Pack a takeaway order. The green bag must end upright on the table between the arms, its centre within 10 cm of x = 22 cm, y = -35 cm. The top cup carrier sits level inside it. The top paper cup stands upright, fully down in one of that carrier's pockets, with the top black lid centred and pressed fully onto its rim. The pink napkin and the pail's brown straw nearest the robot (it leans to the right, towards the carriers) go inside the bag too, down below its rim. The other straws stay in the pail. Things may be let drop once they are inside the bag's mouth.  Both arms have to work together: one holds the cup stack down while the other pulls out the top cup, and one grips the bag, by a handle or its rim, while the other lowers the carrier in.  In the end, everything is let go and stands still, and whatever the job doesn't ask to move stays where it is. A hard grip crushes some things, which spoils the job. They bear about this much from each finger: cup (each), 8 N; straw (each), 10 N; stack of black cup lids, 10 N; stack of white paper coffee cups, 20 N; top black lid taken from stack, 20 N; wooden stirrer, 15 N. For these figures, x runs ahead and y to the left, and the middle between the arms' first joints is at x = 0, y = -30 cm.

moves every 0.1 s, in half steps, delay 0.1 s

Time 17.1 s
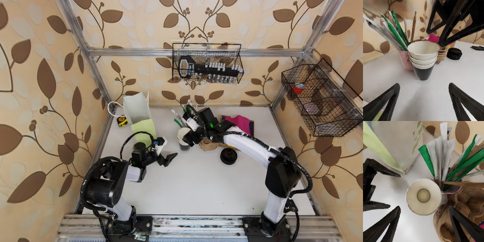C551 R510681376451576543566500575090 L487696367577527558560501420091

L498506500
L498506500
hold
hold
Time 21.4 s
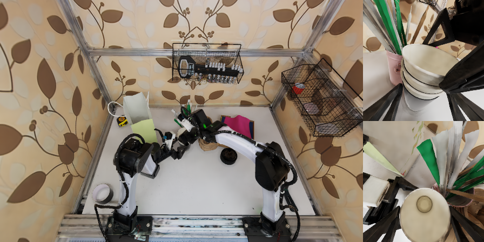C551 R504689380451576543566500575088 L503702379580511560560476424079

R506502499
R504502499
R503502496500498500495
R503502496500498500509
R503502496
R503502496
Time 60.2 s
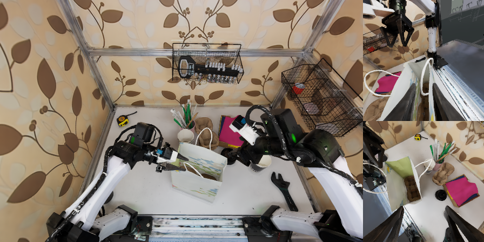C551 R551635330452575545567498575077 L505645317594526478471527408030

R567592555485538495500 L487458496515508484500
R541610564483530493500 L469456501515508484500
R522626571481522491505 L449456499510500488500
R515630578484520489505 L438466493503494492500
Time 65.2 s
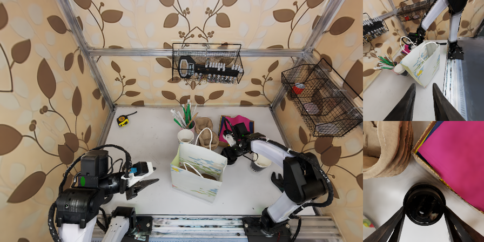C551 R566712364488596527591500541070 L480638306582545536530520407030

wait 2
R500488500
R500474498
R500454500
R500434500
R508408499
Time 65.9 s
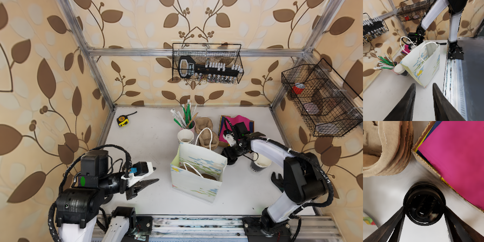C551 R566710363488596525591501541070 L480638306582545536530520407030

R518390491
R534370478
R552358469
R568378451502508500500
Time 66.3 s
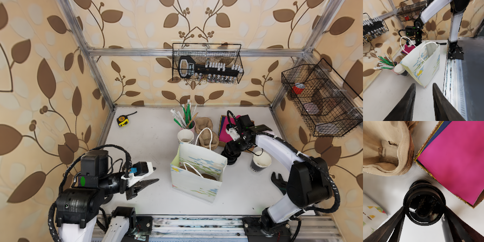C551 R569697364489596526592500540070 L480638306582545536530520407030

R575406434500512500500
R584446413496520501500
R590470406496528501500
R595490401496532501500
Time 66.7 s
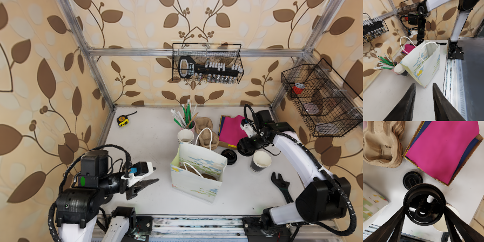C551 R582684357492595530595499530070 L480638306582545536530520407030

R592496405496534501500
R574494424500528502500
R558492439502520502500
R527492462502508502500
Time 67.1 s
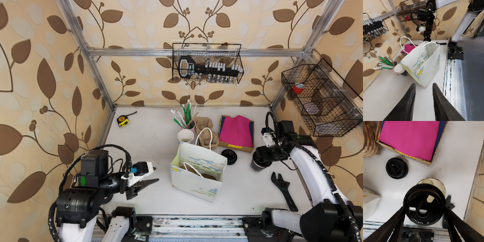C551 R597684345498596529600499509070 L480638306582545536530520407030

R506490479
R494490489
R492490490
R492490490
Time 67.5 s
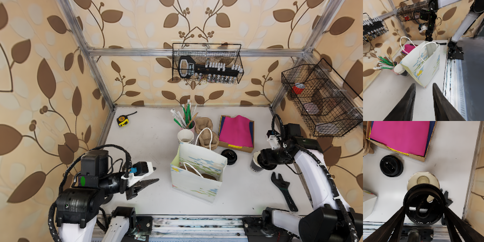C551 R600684342499596528600499506070 L480638306582545535530520407030

R492490490
R494490491
R495492493
R498496498
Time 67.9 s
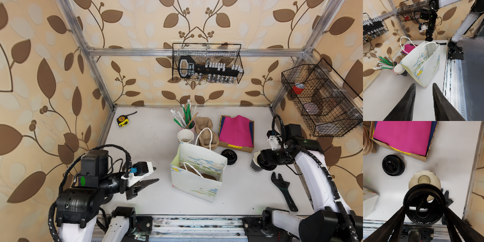C551 R600683341498596529600500507070 L480638306582545535530520407030

hold
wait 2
R501506514
R501514529
R502526545
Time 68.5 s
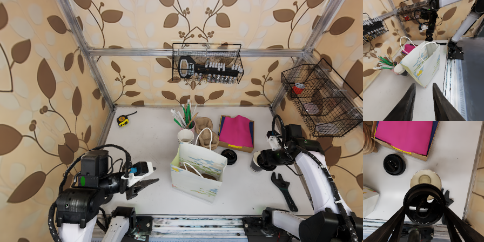C551 R599683341497596529600500507070 L480638306582545535530520407030

R503530553
R501524549
R502522537
R501524527
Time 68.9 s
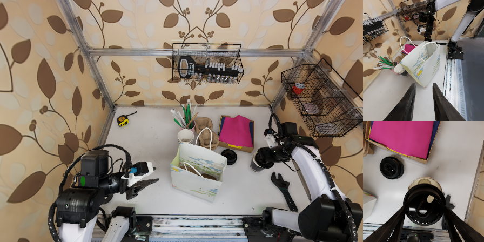C551 R600688346497596527600501508070 L480638306582545535530520407030

R501522518
R500524514
R500522514
R500520512
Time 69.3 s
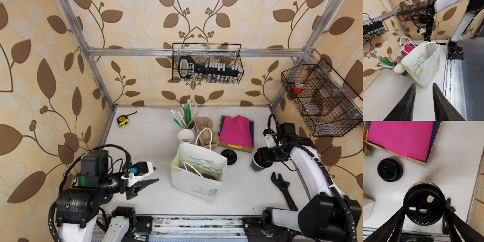C551 R600690348497596529600500508070 L480638306582545535530520407030

R501524506
R499528504
R501528506
R502528502
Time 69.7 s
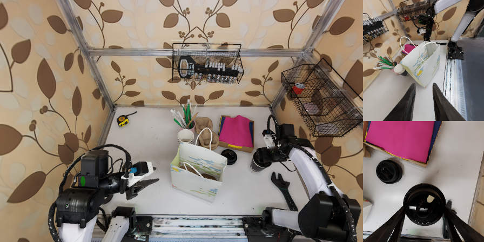C551 R600692349497595531600500509070 L480638306582545535530520407030

R500526500
R502520502
R502520502
R502520500
R502520500
R502520500
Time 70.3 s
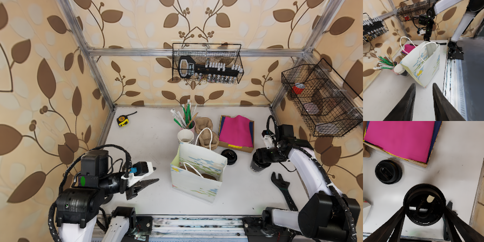C551 R600693349497595531600500509070 L480638306582545535530520407030

R502518500
R500518498
R500518498494504499500
R500518498494504499500
R502518498494504499500
R502518498
R502518498
R502518498
R502518498
R502522498
R502526498
R502530498
R502534498494502499500
R500534498494502499500
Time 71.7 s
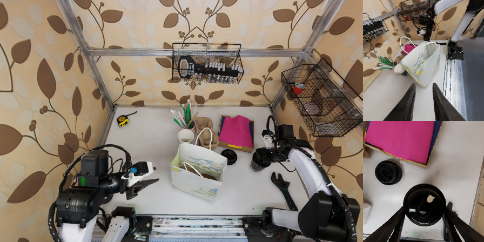C551 R600693349497595532600500508070 L480638306582545535530520407030

R501534496494502499500
R501534494492502499500
R501534492490502498500
R501534492488504500500
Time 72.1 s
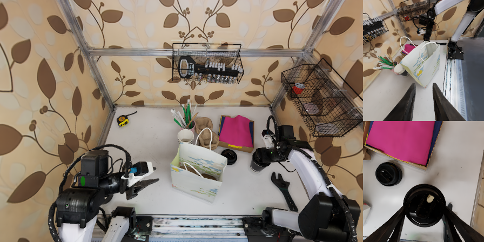C551 R600693350497594534600500509070 L480638306582545535530520407030

R502534490488504500500
R502534490488502500500
R502534490488502500500
R502534490488502500500
R502534490488502500500
R502534490488502500500
R502534490488502500500
R502534490488502500500
R502534490488502500500
R502534490488502500500
R502524490488502500500
R502514490488504500500
R502502490488504500500
R502488490488502500500
R502480488488502498500
R502472490492502499500
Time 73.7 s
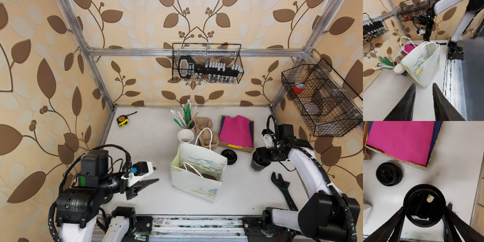C551 R600692350497595532600501508070 L480638306582545535530520407030

R503474494
R504480501
R504486503
R503486505
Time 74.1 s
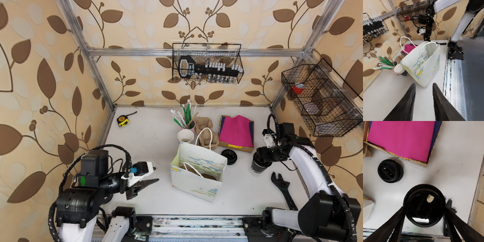C551 R599691348496596529600501508070 L480638306582545535530520407030

R503486507
R505484507
R505488507
R501492504
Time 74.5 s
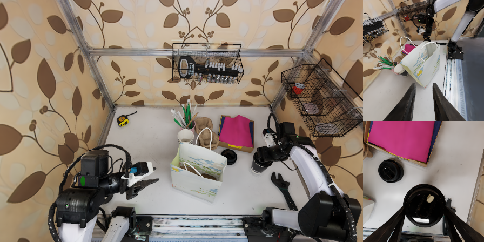C551 R600689348497596529600501508070 L480638306582545535530520407030

hold
hold
hold
hold
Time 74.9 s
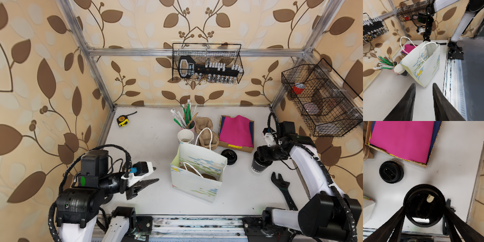C551 R599689349497596529600501508070 L480638306582545535530520407030

R496476501504500501500
R492450501510498502500
R482402501520496502500
R472366495530494503500
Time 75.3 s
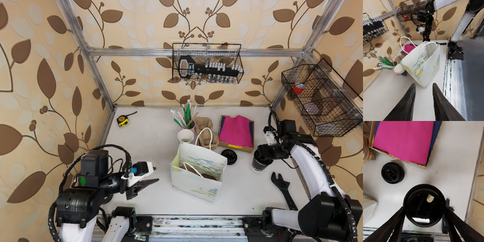C551 R599685350497595531600500508070 L480638306582545535530520407030

R465342490534492504500
R464338484533492506500
R457352478529490509500
R452364473527488511500
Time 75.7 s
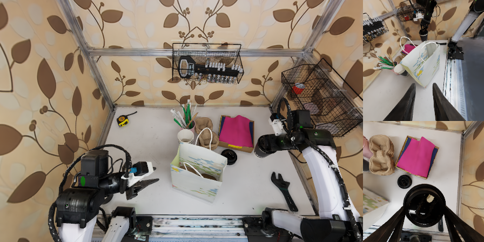C551 R595659351497586550599497511070 L480638306582545535530520407030

R439378465526482513500
R430384457526478513500
R416398446528472515500
R405408440528468515500
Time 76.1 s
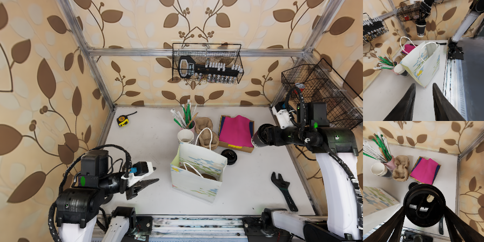C551 R586637347488577563598499521070 L480638306582545535530520407030

R394420432527464517500
R390422432529464517500
R395426437529466517500
R402428444530468515500
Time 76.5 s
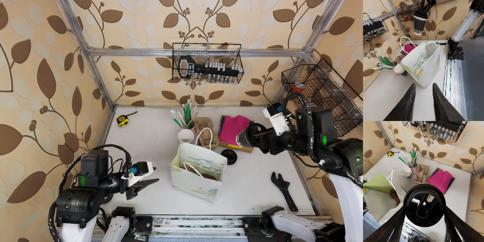C551 R566625335465566566589501546070 L480638306582545535530520407030

R418440457526468515500
R426452469522466512500
R443478476515462509500
R447494476509452504500
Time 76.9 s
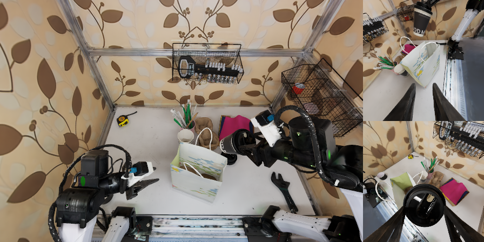C551 R552619325448560561576501565070 L480638306582545535530520407030

R444510472504440499500
R441522467501430496500
R443526467499432496500
R447530466497436495500
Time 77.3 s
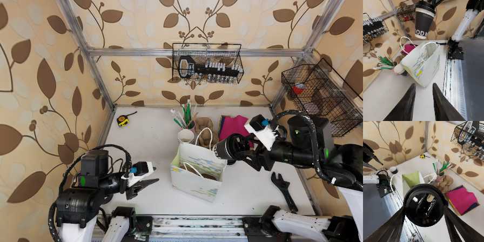C551 R547620320435559547558500581070 L480638306582545535530520407030

R462524475498454498500
R477514482500470500500
R490504488504482503500
R495498491504488503500
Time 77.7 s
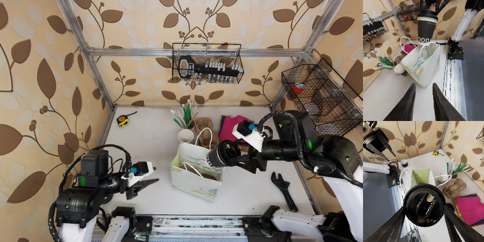C551 R542624318429563531541501591070 L480638306582545535530520407030

R497498495504492503500
R498498498504494503500
hold
hold
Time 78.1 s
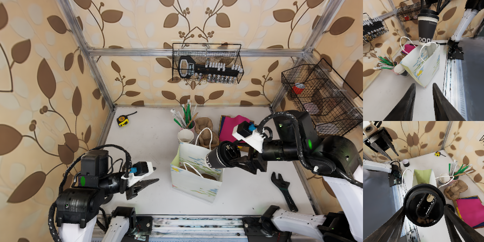C551 R542624317428563529538501593070 L480638306582545535530520407030

hold
R498496502
R497496504
R497498504
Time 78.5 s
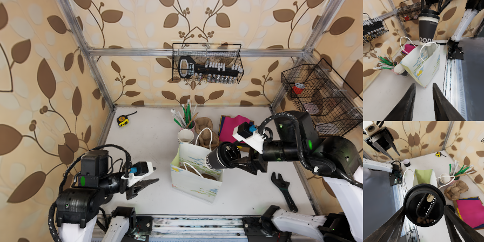C551 R542624317427563528536501593070 L480638306582545535530520407030

hold
hold
hold
hold
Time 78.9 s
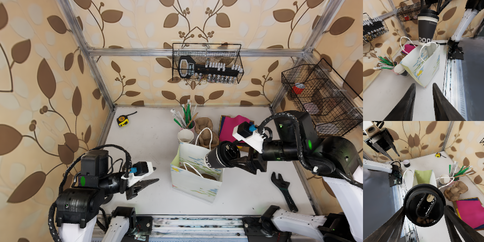C551 R541624317427562529536500593070 L480638306582545535530520407030

hold
R493512503497502495500
R487524506495502491500
R474548512493502482500
R462566520490504476500
R457578527489506472500
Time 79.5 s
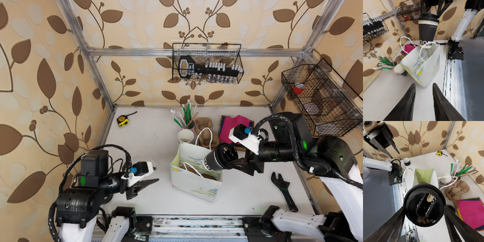C551 R539627317429566526535500594070 L480638306582545535530520407030

R458580531489508472500
R467578527491508472500
R474576522493508472500
R485578516493506472500
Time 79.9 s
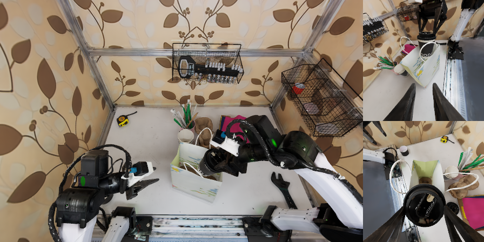C551 R532640319440577521535501594070 L480638306582545535529520407030

R492580513491506470500
R498578512491506472500
R499576508493504472500
R501570504494504477500
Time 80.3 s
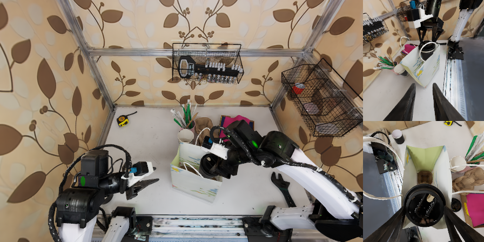C551 R530652321451585518536501593070 L480638306582545535529520407030

R501560504494504479500
R501540504497504485500
R499536506496504487500
R500534502496502487500
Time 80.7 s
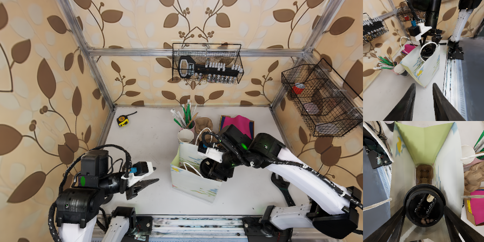C551 R530659321458589516536501593070 L480638306582545535529520407030

R500536500496502487500
R502534500496502487500
R502532500496502487500
R502530500496502487500
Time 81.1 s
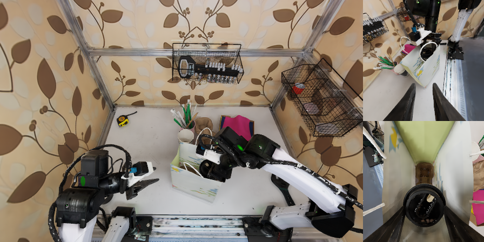C551 R530663321461591515536501593070 L480638306582545535529520407030

R502530500496502487500
R502532498496502487500
R504524499498502489500
R504518499497502491500
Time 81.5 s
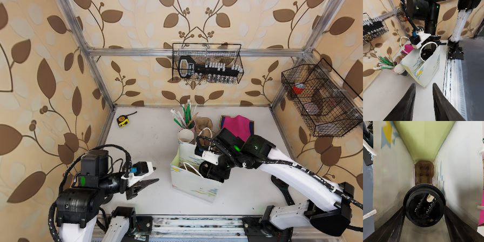C551 R529666321463592514536500593070 L480638306582545535529520407030

R504514499497502493509
R504512499497502493509
R504514499497502493506
R507514497497502491500
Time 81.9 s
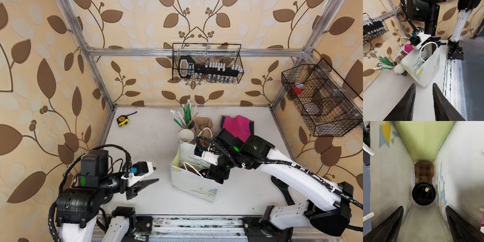C551 R529666321463592514536500593078 L480638306582545535529520407030

R507512497497502493500
R505510497497502493500
R507506497
R505504497
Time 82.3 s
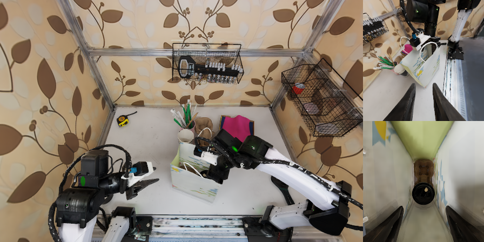C551 R529667322465593514537500593078 L480638306582545535529520407030

R505502497
R503500496
hold
hold
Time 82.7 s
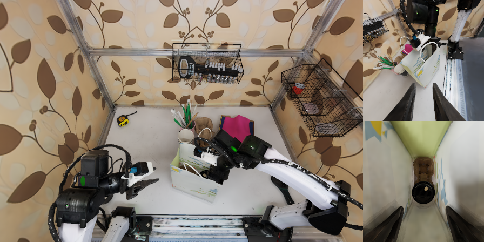C551 R530668321467593514538500593078 L480638306582545535529520407030

hold
hold
R504480499503498505489
R509460497505498509489
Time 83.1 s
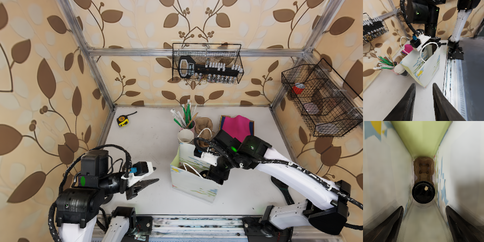C551 R530668321467593513538500593076 L480638306582545535529520407030

R517422495507498519482
R523384494513500529488
R530360489516498537494
R535356486516496537500
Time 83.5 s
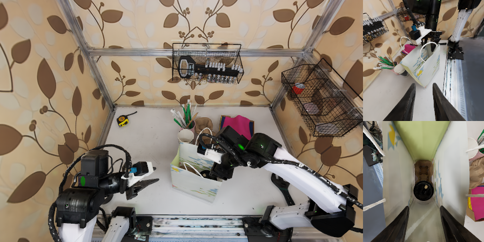C551 R532659321461590517539500592056 L480638306582545535529520407030

R541378499513502531500
R544400514510508526500
R559442557507526519500
R571472592507542516500
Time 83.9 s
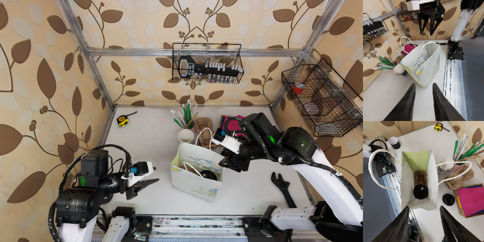C551 R539640323448582526545499590056 L480638306582545535529520407030

R568494618510550514500
R556502630512550514500
R527512643516544515500
R509520656520540516500
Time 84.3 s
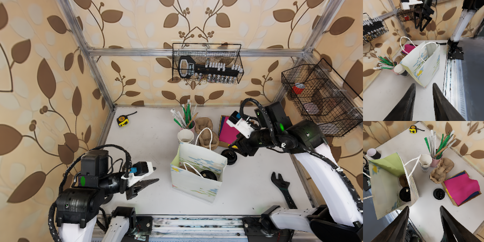C551 R551641340455580540568501574056 L480638306582545535529520407030

R482536668522534516500
R471540674524532516500
R454538669525530521495
R447534663524528525495
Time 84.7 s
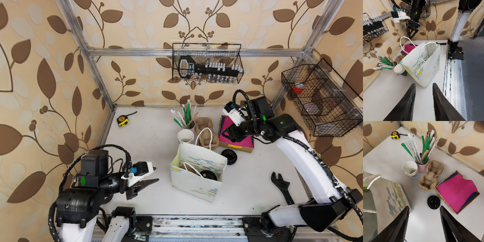C551 R548652362460578549579502561055 L480638306582545535529520407030

R434532643519524530488
R423530626516520535490
R408532606511516543484
R394534591506512548488
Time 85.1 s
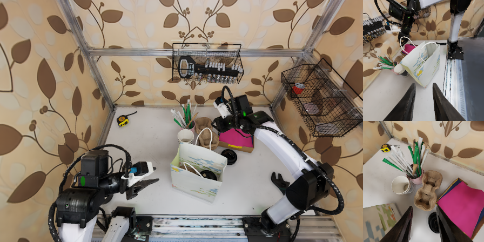C551 R539664381459573555585509551040 L480638306582545535529520407030

R404524572506508546489
R420512559505506541494
R450490540509504530500
R470476529510502522500
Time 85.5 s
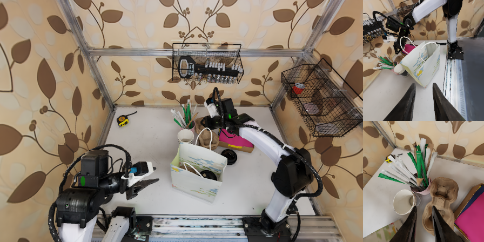C551 R527673390451568555585525546026 L480638306582545535529520407030

R482472519512500514500
R485478514510498510500
R490482512509498508500
R490484510509498508500
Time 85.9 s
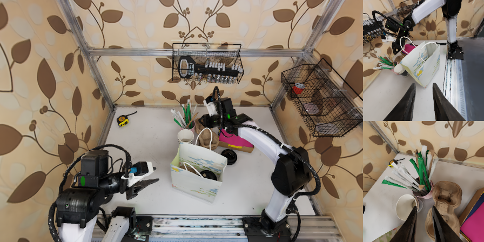C551 R525671392448564557584528546026 L480638306582545535529520407030

R492488509507498505500
R495492507
R497496504
hold
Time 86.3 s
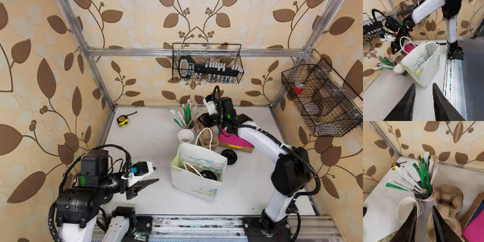C551 R524669393446561558583529547026 L480638306582545535529520407030

hold
hold
hold
R492510509
R485518516498502502500
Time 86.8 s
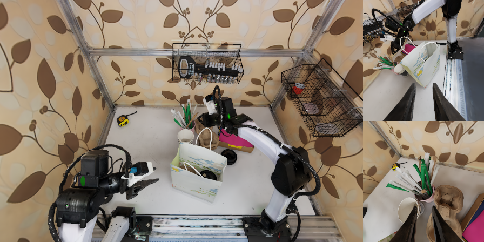C551 R524669393446560558583529547026 L480638306582545535529520407030

R475524526
R470518531
R470502531503502505500
R474492530505504505500
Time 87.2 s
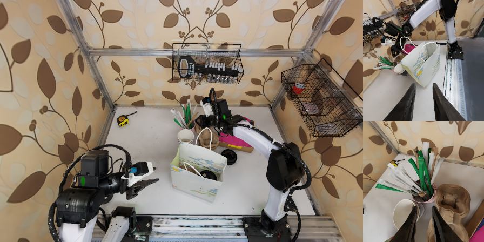C551 R521677396446563556583530546026 L480638306582545535529520407030

R479486527505504505500
R483488525506504503500
R488490522506504501500
R490492521506504501494
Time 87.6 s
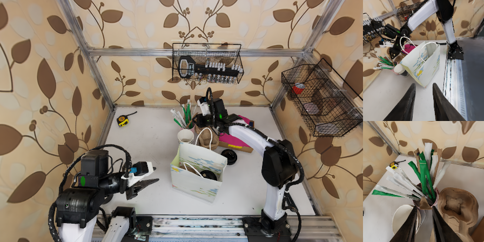C551 R517678398445562556583532546026 L480638306582545535529520407030

R489492518506502501494
R488492520
R489490518
R491486517
